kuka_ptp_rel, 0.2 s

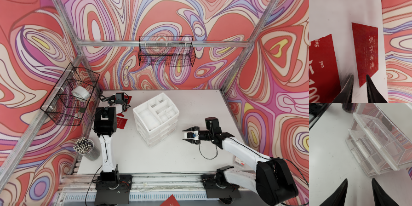R joints 15 68 30 -11 -47 -71, 235 -116 121, 25 82 -51, 90 -1 43, 49. L joints 0 130 84 3 -4 -75, 579 328 21, 72 9 -68, 68 -23 69, 24. Camera -123 75 879, 63 -1 -77, -1 -100 0

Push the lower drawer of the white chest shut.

R: PTP_REL {A1 0.06, A2 0.01, A3 0.11, A4 -0.07, A5 0.17, A6 -0.02}
R: GRIP(49.6)
L: PTP_REL {A1 0.69, A2 -5.01, A3 -2.50, A4 -3.62, A5 0.26, A6 0.35}
L: GRIP(14.5)
